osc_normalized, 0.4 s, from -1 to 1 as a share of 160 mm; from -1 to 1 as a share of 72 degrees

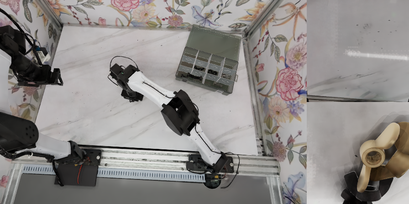R 298 70 17, -1 0 -100, -18 -98 0, 16. L 280 403 198, -1 0 -100, 10 -100 0, 95. Camera 30 -35 792, 31 1 -95, 5 -100 0

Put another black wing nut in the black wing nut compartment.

[0.065, -0.119, 0.420, 0.012, -0.016, 0.072, 1.00, 0.000, 0.000, 0.000, 0.000, 0.000, 0.000, -1.00]
